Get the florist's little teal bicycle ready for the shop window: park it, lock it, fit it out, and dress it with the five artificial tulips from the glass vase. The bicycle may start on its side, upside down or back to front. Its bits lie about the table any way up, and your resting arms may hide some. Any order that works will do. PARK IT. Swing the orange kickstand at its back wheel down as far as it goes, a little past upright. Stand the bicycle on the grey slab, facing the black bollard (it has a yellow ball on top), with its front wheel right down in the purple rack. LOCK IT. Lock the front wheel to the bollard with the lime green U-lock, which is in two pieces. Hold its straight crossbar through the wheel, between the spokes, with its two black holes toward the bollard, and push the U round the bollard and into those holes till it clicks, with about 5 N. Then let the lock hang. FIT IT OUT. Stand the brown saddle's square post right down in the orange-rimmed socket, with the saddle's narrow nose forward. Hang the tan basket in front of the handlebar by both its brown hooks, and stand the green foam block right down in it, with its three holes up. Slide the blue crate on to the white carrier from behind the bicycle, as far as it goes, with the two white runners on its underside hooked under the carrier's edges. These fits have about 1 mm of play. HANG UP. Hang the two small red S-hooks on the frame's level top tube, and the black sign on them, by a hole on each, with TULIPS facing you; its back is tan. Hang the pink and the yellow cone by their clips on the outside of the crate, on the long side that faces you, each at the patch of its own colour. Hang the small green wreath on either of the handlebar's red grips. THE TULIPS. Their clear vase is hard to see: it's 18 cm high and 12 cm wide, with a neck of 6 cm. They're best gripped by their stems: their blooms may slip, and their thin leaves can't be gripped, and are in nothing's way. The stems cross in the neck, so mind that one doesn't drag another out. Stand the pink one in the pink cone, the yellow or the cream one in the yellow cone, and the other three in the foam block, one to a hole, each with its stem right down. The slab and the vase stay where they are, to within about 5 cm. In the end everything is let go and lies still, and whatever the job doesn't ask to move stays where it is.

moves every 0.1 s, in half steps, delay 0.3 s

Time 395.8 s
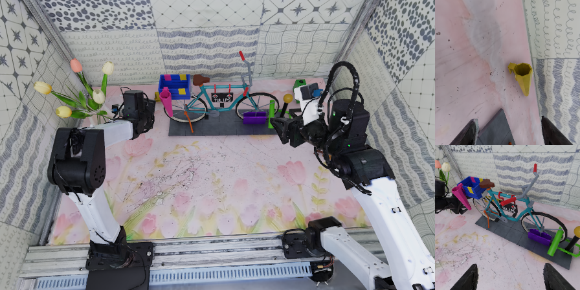C559 R545634355446538575584517552062 L434692410497563578519424562060

L500528542483490479500
L498528534483492483500
L499526528485494487500
L497524522487494489500
L493524518488494491500
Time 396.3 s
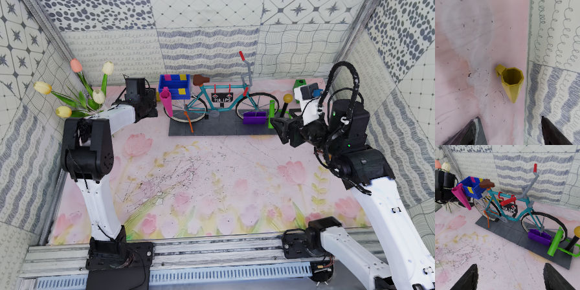C559 R545634355446538575584517552062 L436693422503567574501426567060

L493524516490496493500
L491524518490496493500
L491522518490496493500
L491520518492496494500
L491520512492498498500
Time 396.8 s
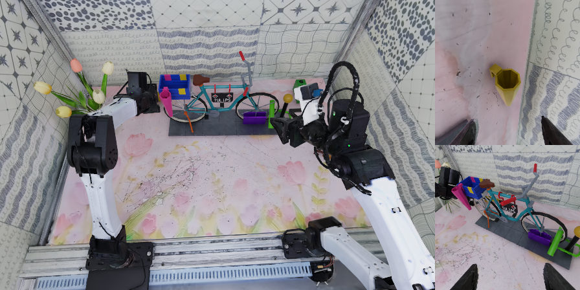C559 R545634355446538575584517552062 L437693426505570572494429570060

L490520505494498500500
L490520503494500500500
L490520503
L490520503
L488518503
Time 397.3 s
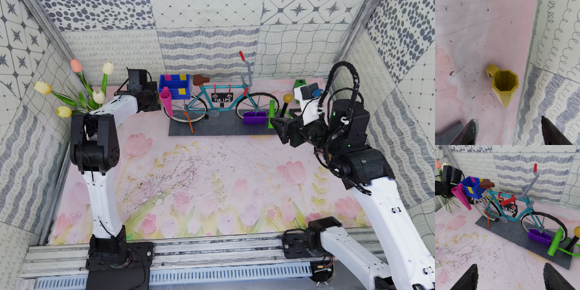C559 R545634355446538575584517552062 L437694429506571571491430571060

L490516503
L494510502
hold
hold
hold
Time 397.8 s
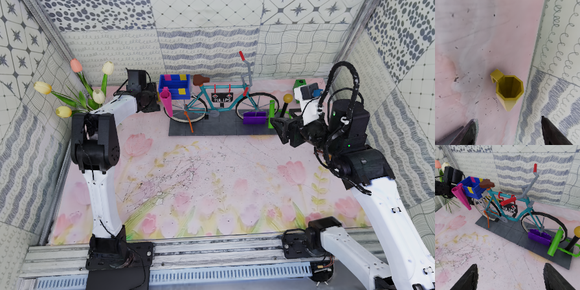C559 R545634355446538575584517552062 L436696429506572569490432572060

hold
hold
hold
L501510514502502502500
L502522530504502500500
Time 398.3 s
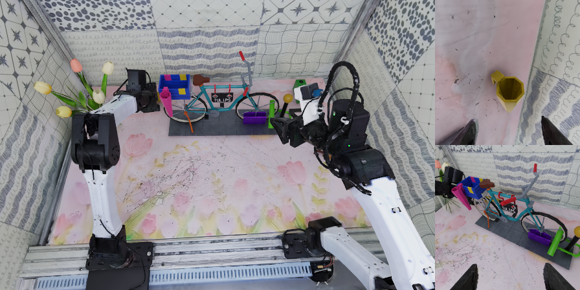C559 R545634355446538575584517552062 L436696429506572569491432573060

L504532536
L504534534504502500500
L501520522
L501508522
L501500524506500500500
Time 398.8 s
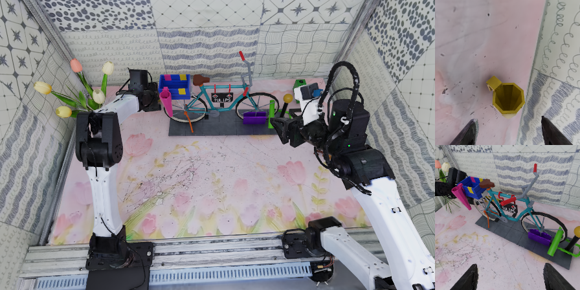C559 R545634355446538575584517552062 L436700433507572569492432572060

L501500524506500500500
L501506520
L501512514
L501514516
L501512514
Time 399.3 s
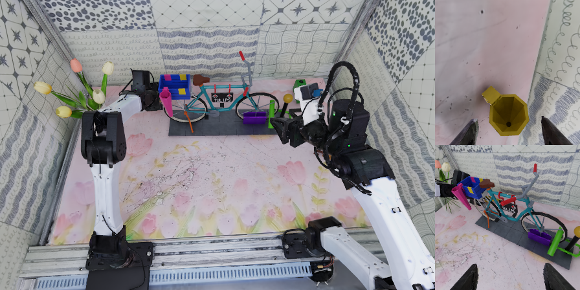C559 R545634355446538575584517552062 L437703436507571570492431572060

L501510512
L501508510
L502506506
L500504504
L500506500
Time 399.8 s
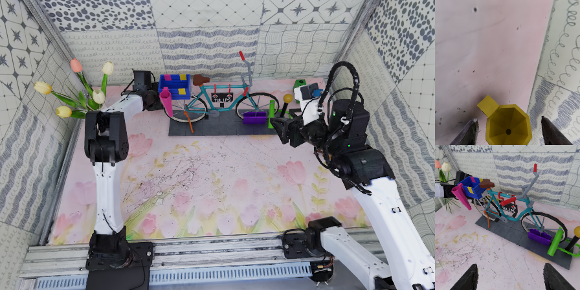C559 R545634355446538575584517552062 L437705439507571570493430571060

L500504500
L500506500
L500504500
L500504500
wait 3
L502500500500500498460
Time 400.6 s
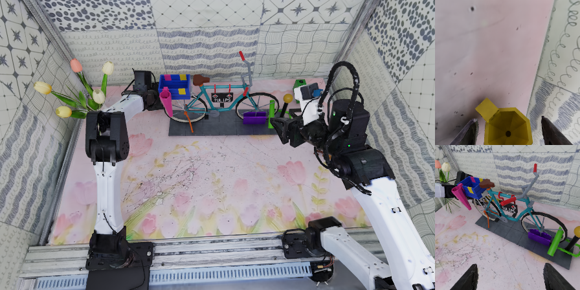C559 R545634355446538575584517552062 L437706439507571570493430571060

L502500500500500498460
L500500500500500500460
L500500500500500500465
L500500500500500500464
L500500500500500500464
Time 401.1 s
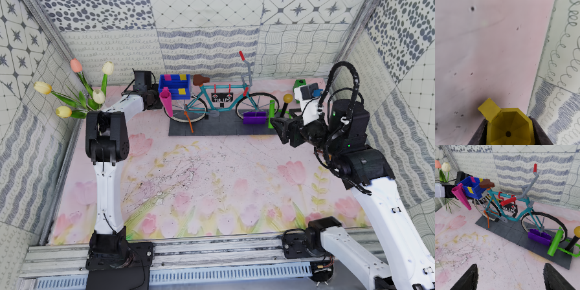C559 R545634355446538575584517552062 L437706439507571570493430571036

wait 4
L500484500
L500466500
L500450500
L500434500
L500438500
L500446500
L500450500
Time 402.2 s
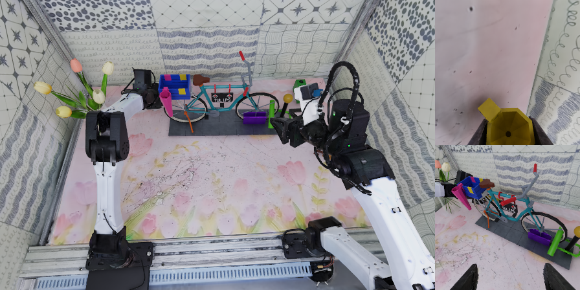C559 R545634355446538575584517552062 L437705439507572569493431572036

L500450502506500498490
L500448504508500498490
L500446504508500498490
L500448506508500498490
L500450506508500500490
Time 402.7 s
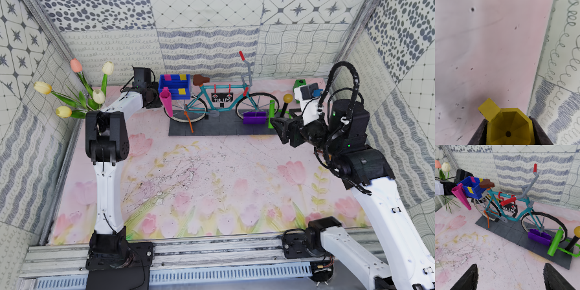C559 R545634355446538575584517552062 L437704439507574567493433574036

L500462506508500500490
L500482502
hold
L500514498
L500514498
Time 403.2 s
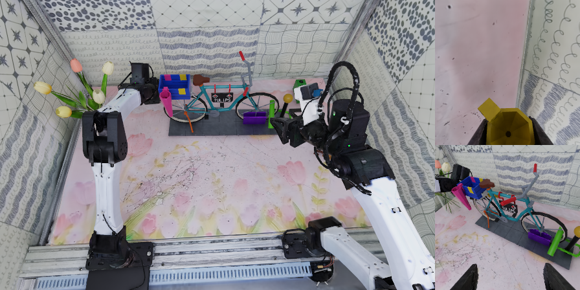C559 R545634355446538575584517552062 L437697440507571570493430571036

L500514498
L500514498
L500514498
L500514498
L500514498
L500512498
L500512498
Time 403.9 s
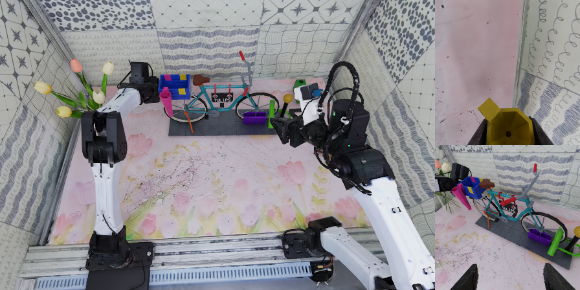C559 R545634355446538575584517552062 L437696440507570571492429570036

R476520495498488498492 L496508494506502506490
R452538492498476494492 L490504492515504515490
R438550489498470492495 L489494489521506519490
R429556488499466490491 L484458497531506524490
R427554488503464490491 L480422509543506526490
R430550488505466490495 L478422507541504528490
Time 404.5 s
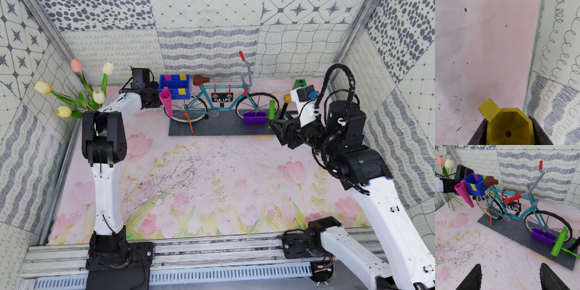C559 R542637354443539572581517556054 L437703437507571570496430572036

R430546488507464490491 L478426503543502530490
R429546488507462490491 L476430497540500532490
R430544488506464492495 L476432493539498530490
R429550486504462492500 L477426489538496532490
R427550484504460492500 L479422485540496534490
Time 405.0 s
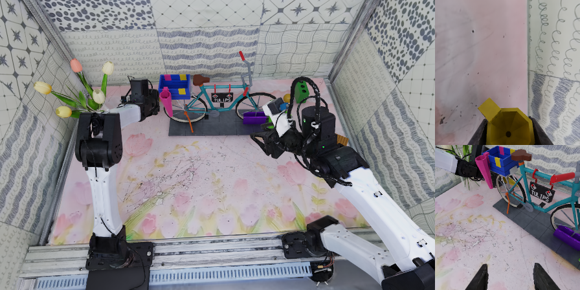C559 R529649351432546557569513571039 L434702432502561579509421561036

R429546486504462492500 L481422481538494534490
R427548482504462492500 L483420471536492534490
R425550482504460492500 L484420463534490536490
R429546482506462494500 L484422459530488534490
R429546482506462494500 L484422455528486531490
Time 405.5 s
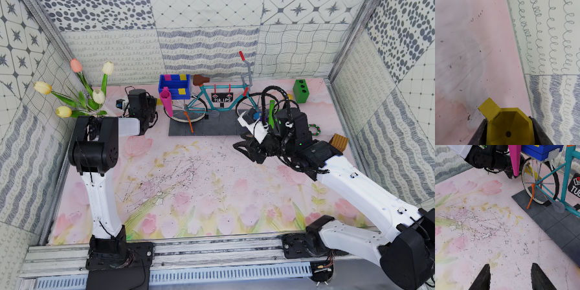C559 R516660349424551540552510585037 L430700425492549587525417550036

R425540482506460494500 L485424449524484531490
R427534484506460496500 L485430447521482529490
R423532488506460496500 L487434445519482527490
R423530486506460498500 L487438441515480525490
R425530484506460498500 L487444441511480521490
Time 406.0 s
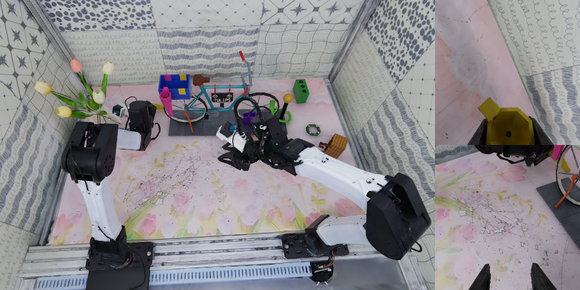C559 R503673346422558522533509594037 L429695413480538590539418543036

R449516487506470500500 L491444433509480520490
R470502490504482502500 L494446428505480518490
R484490493504488504500 L493456438503482516490
R486488495502492504500 L495460436501482514490
R486488495502492504500 L496470426495482514490
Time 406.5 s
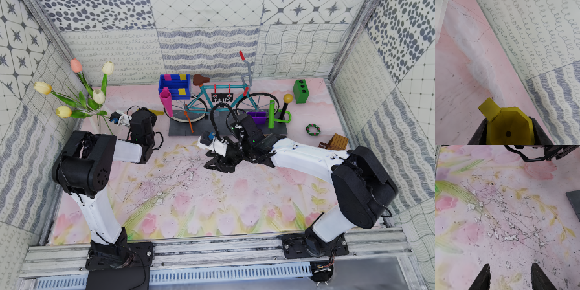C559 R492681345422562507514507599037 L429689400469532590546423544036

R488490493500494504500 L497482432491484512490
R490494493500494502500 L502480428490488509490
R494500494 L504482424488488509490
R498504498 L504492428488490507490
R500504498 L510490426486494505490
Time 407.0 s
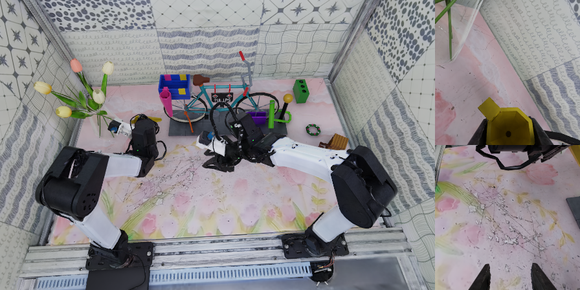C559 R490679344420560506511505599037 L431682387462529588549426546036

R502504498 L514494423484498503490
L512498430484498503490
L520498429484506501490
L526502427482510501490
L523508433484512501490
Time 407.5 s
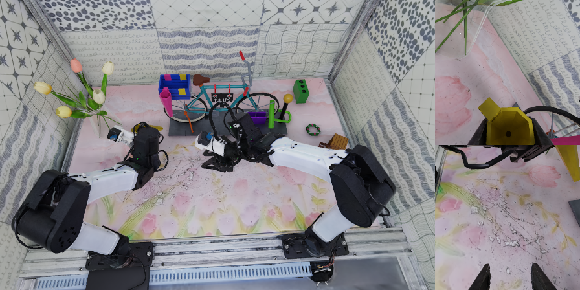C559 R490679344420560505510505599037 L436677374463533587551429549036

L533502440486520499490
L541506442488530499490
L555506445490542499490
L561504451492548500490
L564504463494552504490
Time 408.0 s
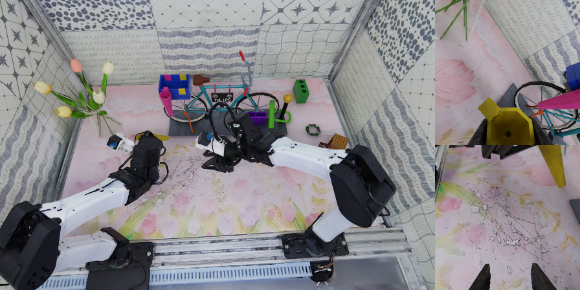C559 R490680344420560504510506599037 L443674363473538589555430546036

L568506469496554506490
L570506472498556508490
L573502474501558510490
L571496476503554510490
L567492479505550510490
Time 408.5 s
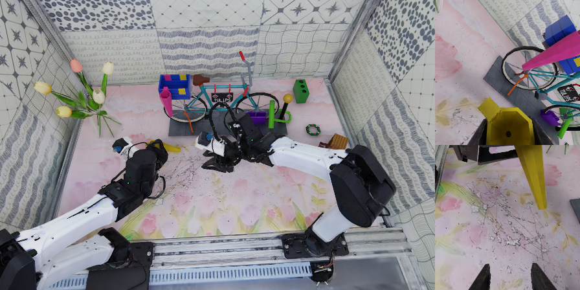C559 R490680344420560504510506599037 L453673354500539592565430529036

L559490481505542510490
L549490482503534510490
L539490484503528510490
L531490486501522510490
L527490487501518510490
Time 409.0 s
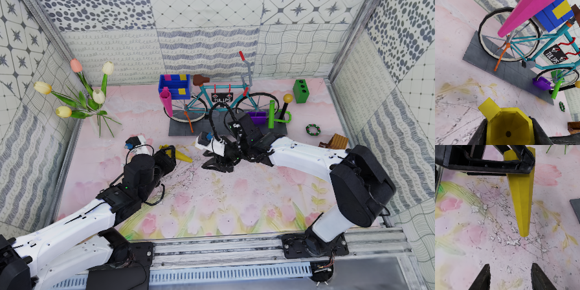C559 R490680344420560504510506599037 L464674350525540588575434509036

L525488489501516510490
L524484491502514508490
L522480493502512506490
L518478497502510504490
L514476501504506500490
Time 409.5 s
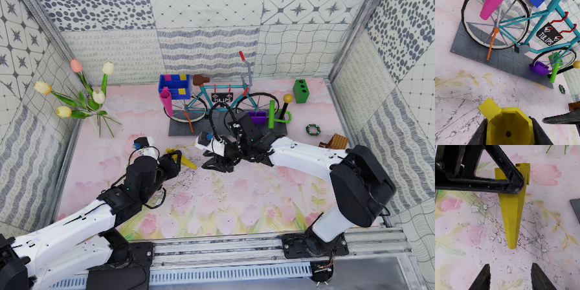C559 R490680344420560504510506599037 L468676346533543584579439500036

L510478503
L508478504
L508478504
L508478504
L508478504
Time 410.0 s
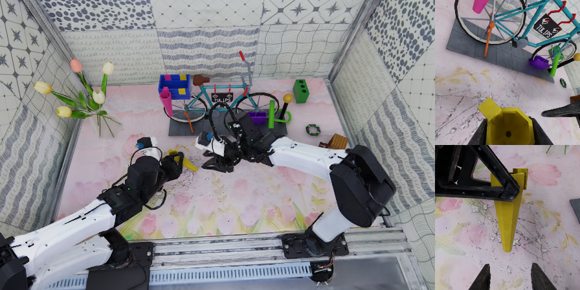C559 R490680344420560504510506599037 L470676345535544583581442497036

L506482502
L504490500
hold
hold
hold
hold
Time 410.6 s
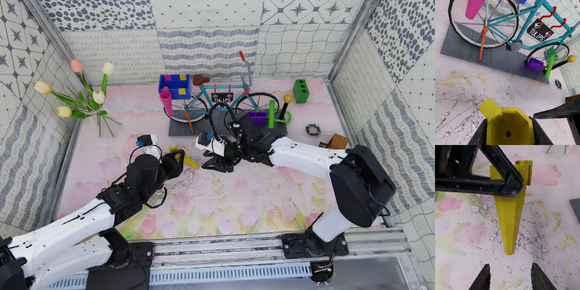C559 R490680344420560504510506599037 L471673346536542583580440495036

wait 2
R488508499500500504500
R478516497500500508500
R472520497500500508500
R474530497
R478530499
R478526501
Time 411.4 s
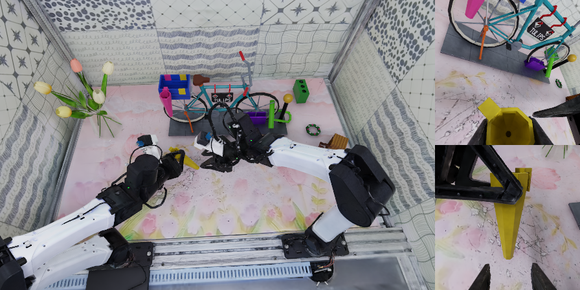C559 R488679344419558505509505599037 L471673346536542583580441495036

R480526501
R480524501
R486518501
R486516503
R484514505
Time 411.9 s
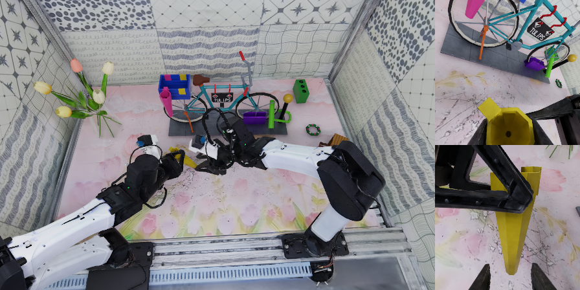C559 R484683343418558504508505599037 L471673346536542583580441495036

R484516503
R484514503
R484508505
R486504507
R490502507
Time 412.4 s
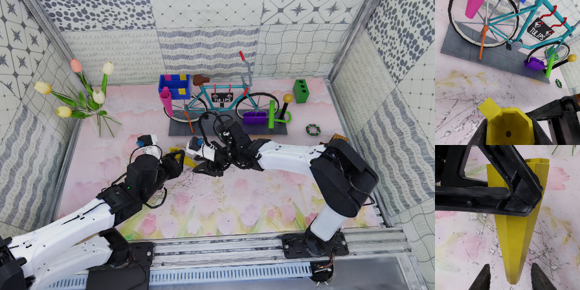C559 R482686343419558504509506599037 L471673346536542583580441495036

R492500508
R492500508
R492500506
R492500506
R494500506
R496498504
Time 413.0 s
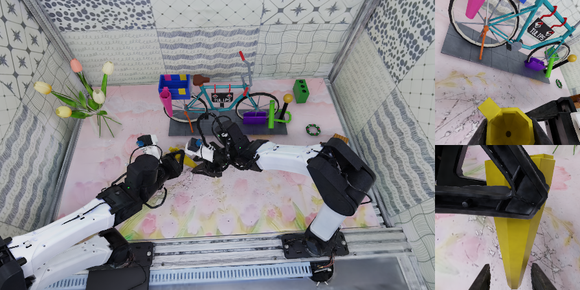C559 R481687343419558504509506599037 L471673346536542583580441495036

hold
hold
hold
hold
R500502498500500500464
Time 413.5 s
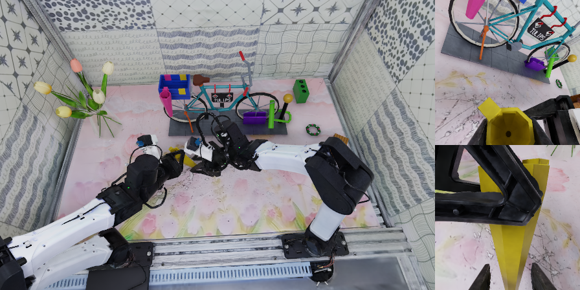C559 R480687344418557504509506599037 L471673346536542583580441495036

R500502498500500500464
R500500498500500500480
R500502498500500500480
R500502498500500500480
hold
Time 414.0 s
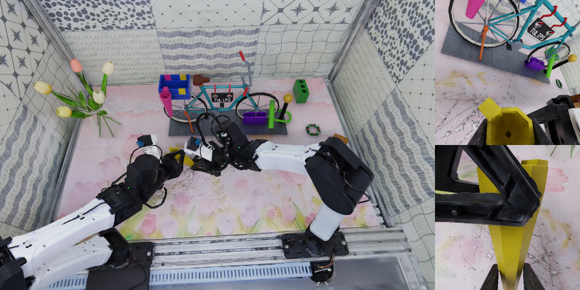C559 R480687344418557505510506599021 L471673346536542583580441495036

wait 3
L500500500498500500514
L500500500500500500514
L500502500500500500513
L498506500
R504504500 L498506500
R504504500 L498506498
R504504500 L495500490
R504504500 L491496482
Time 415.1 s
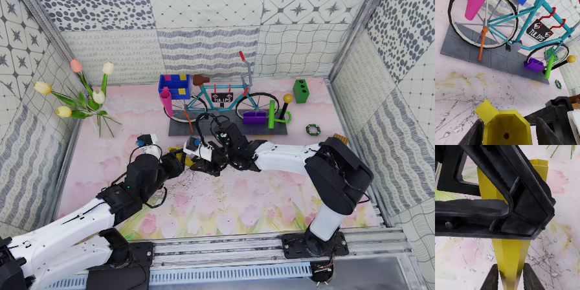C559 R479686344418557505509505599021 L471672346536542583580440495048

R504504500 L487492473
R504504500 L484492465
R504504500 L482498463496500504500
R504504500 L482500465494500504500
R504504500 L486504469494500504500
R504502500 L487506475494500504500
L487506477494498506500
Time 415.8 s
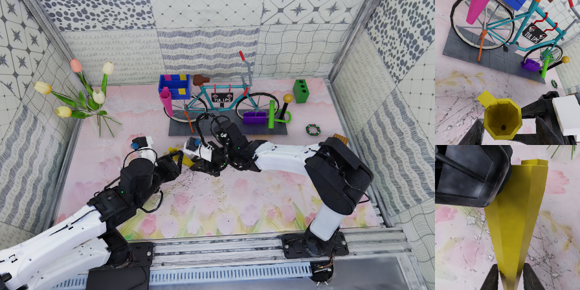C559 R479686343418557504509505599021 L469668342537540584579440494049

L485504479496498506500
L487500481
L487496483
L489498489
L492500494
